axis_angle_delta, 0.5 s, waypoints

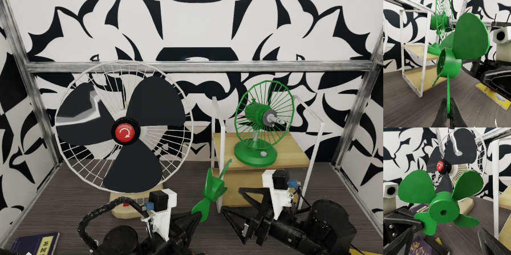R 344 -95 234, 58 81 5, 80 -56 -22, 87. L 325 -5 209, 68 -73 5, -72 -66 23, 2. Camera -52 6 671, 85 0 -52, 0 -100 0

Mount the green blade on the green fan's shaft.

right position: 2.7 4.0 0.5; rotation: 0.43 -0.90 -0.06 2.5; gripper: 8.7
left position: 0.0 0.0 -0.1; rotation: 0.65 0.76 0.08 0.4; gripper: 0.0
